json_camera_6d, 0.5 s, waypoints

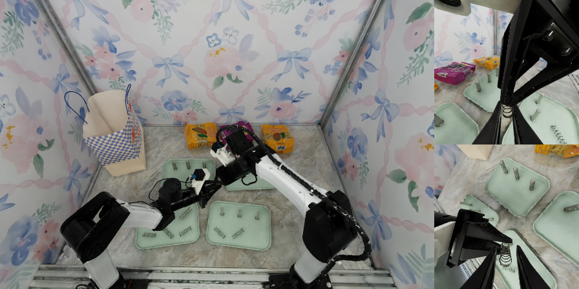R 12 125 811, -49 41 77, 73 -29 62, 32. L 1 153 830, 88 -29 38, 47 60 -65, 16. Camera 878, -3 -64 -76
{"right": {"position": [0.012, 0.125, 0.811], "rotation": [-0.473, -0.867, 0.159, 0.731, -0.285, 0.620], "gripper": 0.032}, "left": {"position": [0.001, 0.153, 0.830], "rotation": [0.038, -0.746, -0.665, 0.474, 0.599, -0.645], "gripper": 0.016}}

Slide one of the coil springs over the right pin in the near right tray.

{"right": {"position": [0.012, 0.125, 0.811], "rotation": [-0.473, -0.867, 0.159, 0.731, -0.285, 0.620], "gripper": 0.000}, "left": {"position": [0.001, 0.152, 0.830], "rotation": [0.038, -0.743, -0.668, 0.472, 0.603, -0.643], "gripper": 0.000}}
